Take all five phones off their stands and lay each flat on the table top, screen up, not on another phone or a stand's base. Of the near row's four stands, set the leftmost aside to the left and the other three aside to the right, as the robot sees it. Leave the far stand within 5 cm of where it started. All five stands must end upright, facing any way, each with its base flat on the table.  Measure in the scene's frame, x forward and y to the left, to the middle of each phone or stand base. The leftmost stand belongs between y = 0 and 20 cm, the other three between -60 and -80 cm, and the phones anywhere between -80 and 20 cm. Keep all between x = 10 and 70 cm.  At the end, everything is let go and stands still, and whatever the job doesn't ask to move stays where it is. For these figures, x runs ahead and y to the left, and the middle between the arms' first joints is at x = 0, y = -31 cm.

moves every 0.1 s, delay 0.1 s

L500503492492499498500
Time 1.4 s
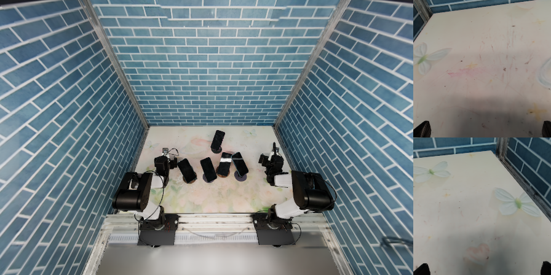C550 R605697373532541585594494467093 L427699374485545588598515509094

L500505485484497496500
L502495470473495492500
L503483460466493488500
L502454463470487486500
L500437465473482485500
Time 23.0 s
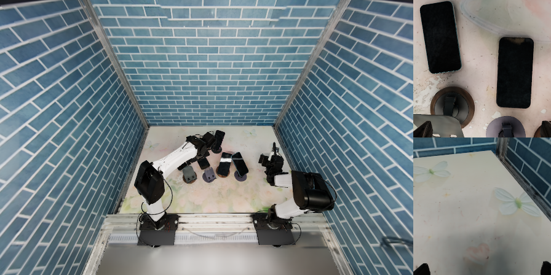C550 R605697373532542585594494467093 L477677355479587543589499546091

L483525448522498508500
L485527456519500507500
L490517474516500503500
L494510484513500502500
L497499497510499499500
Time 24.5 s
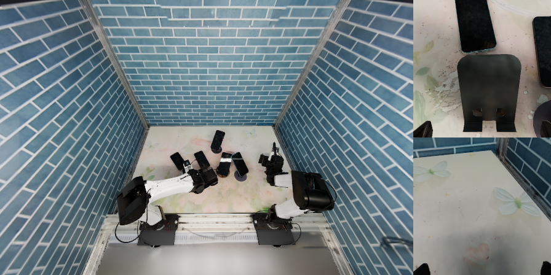C550 R605697373532542585594494467093 L470689335470573561590500544091

hold
L506507509500502496500
L511514518500505492500
L505525524499504494500
L499532527498503496500
L496529521496502498500
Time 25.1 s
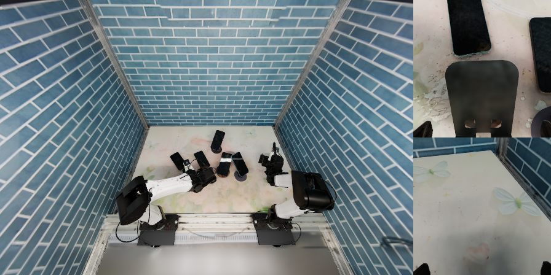C550 R605697373532542585594494467093 L469694340473573563590496543091

L496527514495502500500
L499515508497501499500
L500508505499499498500
L501505503
L501505502
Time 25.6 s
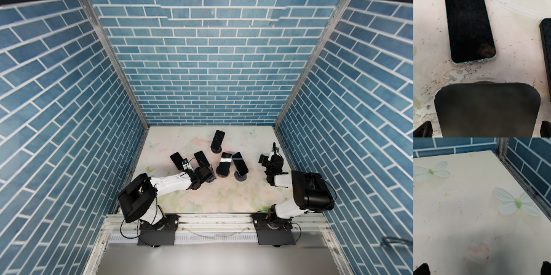C550 R605697373532542585594494467093 L467699344473573562590497543091

L500505502
L500505502
L500505502
L500505502
L501505501
L502505500
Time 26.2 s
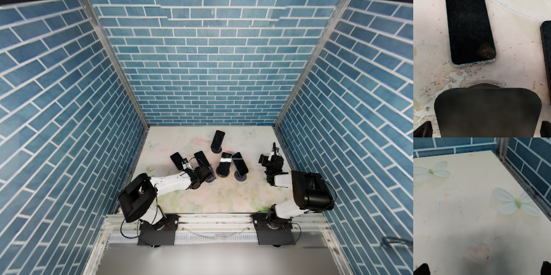C550 R605697373532542585594494467093 L467699344472573562590497544091

L502503499
L502502500
L501500500
hold
hold
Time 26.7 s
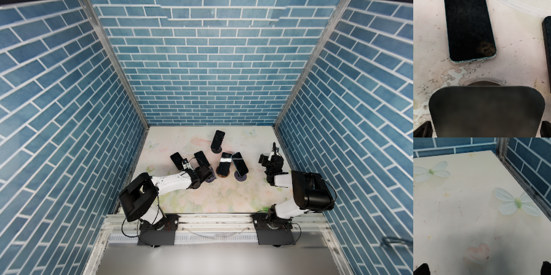C550 R605697373532542585594494467093 L467700344473575561590497544091

hold
L500499500500501500464
L500499500500501500464
L500499500500501500479
L500499500501500500488
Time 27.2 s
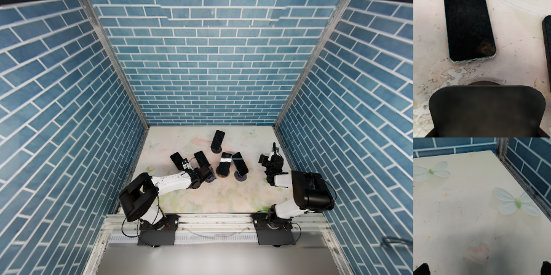C550 R605697373532542585594494467093 L467700344473575561590497544068

L500499500501500500488
L500499500501500500488
L500488500
L500478501
L487468498499503501490
L477459497498506501490
L459464497499511501490
L446477496498516502490
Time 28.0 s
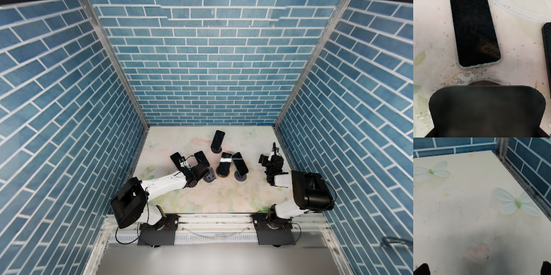C550 R605697373532542585594494467093 L461691344477576561591495541068

L433492495499515503490
L432495500501513502490
L433495506507505501490
L433494510512498500490
L455507509510498501490
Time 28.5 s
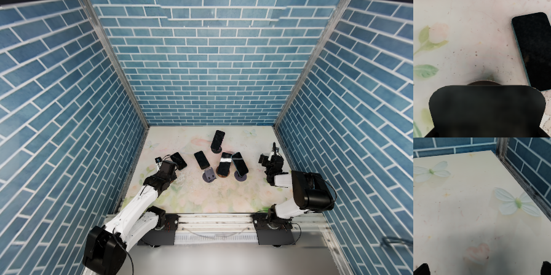C550 R605697373532542585594494467093 L426692339474577558590497544068

L475516509507501501490
L497516511505506500490
L503511513506505499490
L503499515508503499490
L504497512506503499490
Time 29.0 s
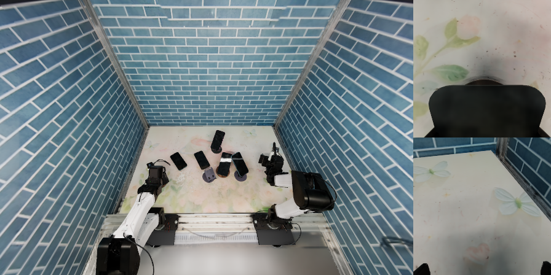C550 R605697373532542585594494467093 L419701338472576558589498545068

L503495510505502499490
L503496509504502499490
L502495509504501499490
L502495508504501499490
L502495507504501500490
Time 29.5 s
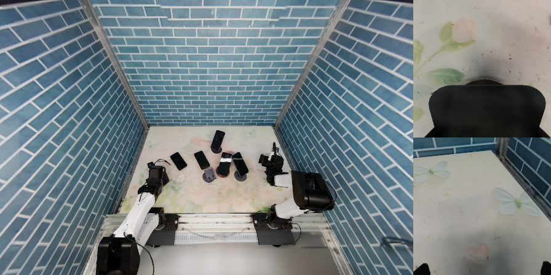C550 R605697373532542585594494467093 L420701339474576559590497544068

L501496506504500500490
L500498504
L500498503
L500498502
L500498501
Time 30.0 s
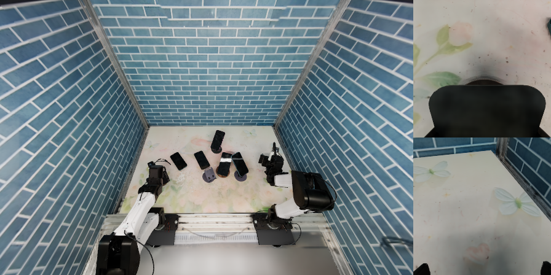C550 R605697373532542585594494467093 L420701340474575561590496543068

L500498501
L499498501
L499498501
L499498501
L499498501
L499498501
L499498501
L499498500
R491505492494495500500 L499498500500500500527
R482510484488489500500 L499498500500500500527
R468511467478481502500 L500499500500500500519
R456513453470474503500 L501502498
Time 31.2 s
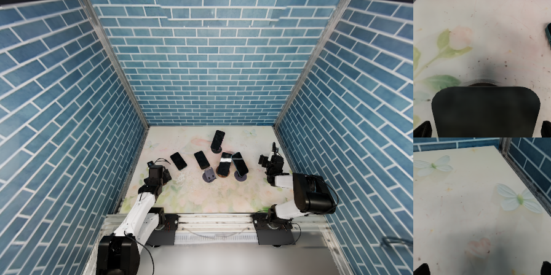C550 R603697370527547584596492474093 L420699341473574562590495544093

R446503447469470502500 L501503498
R440495447470468502500 L500503497
R437487453472468502500 L501500488495499500500
R437483456473468502500 L501498479493498500500
R435485459474468501500 L504488468491497501500
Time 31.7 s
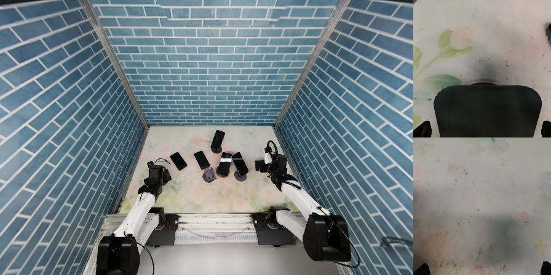C550 R581686357496566575599491513093 L420699339473575561589496545093

R435485461476469500500 L506479463490498501500
R441485467480472500500 L507465474494500500500
R449485474483476500500 L505458484497500500500
R465490481487483500500 L503466491498500500500
R475493486491488500500 L503477493498500500500
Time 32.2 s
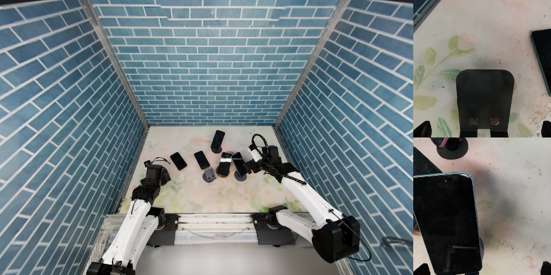C550 R558677350473578556588497547093 L423682335474572564590493543093

R486498489493493500500 L501493492496500501500
R492499491495495500500 L501500492496500501500
R496499493496497500500 L500502494496500501500
R496498494497497500500 L500501495
R496498496498497501500 L500500496
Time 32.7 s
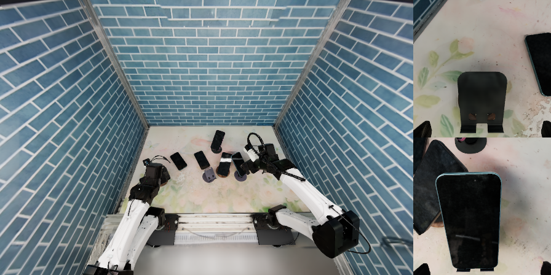C550 R556677348471581552586498551093 L423680333474573563590494544093

R496497496498497501500 L500500496
R496498497 L500500497
R498499498
R499501498
hold
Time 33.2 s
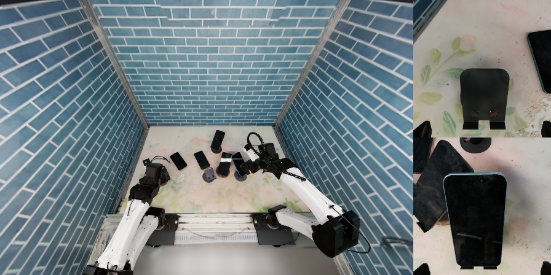C550 R554676347469581550585500553093 L423680332473574562590496544093

hold
hold
hold
R497502511504505500500
R494505521507508500500
R487511527508508500500
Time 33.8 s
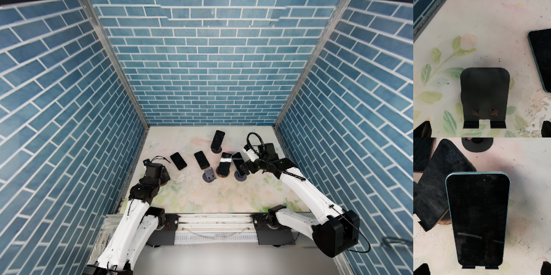C550 R553676348469580551585499553093 L423681332473574561590496544093

R484517529507508500500
R485525526505506500500
R488528524503505500500
R494526518502504500500
R497522513501504500500
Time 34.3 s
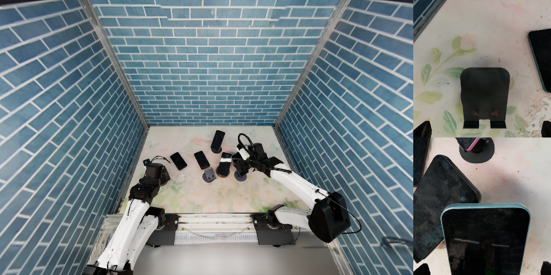C550 R546686356471580552586497552093 L423681332473574561590496544093

R498513507501502500500
R498508503500500499500
R499506501
R500505501
R501504501
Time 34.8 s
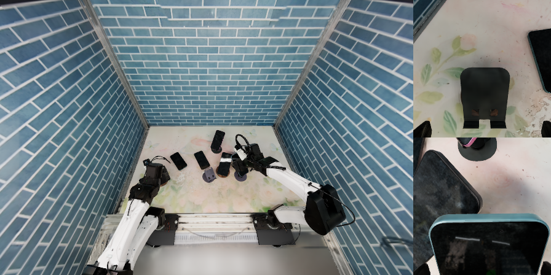C550 R545688357471581552585498552093 L423681332473574561590496544093

R501503501
R501503501
R501503501
R502503502
R502503501
R502503500
R502503500
R502502500
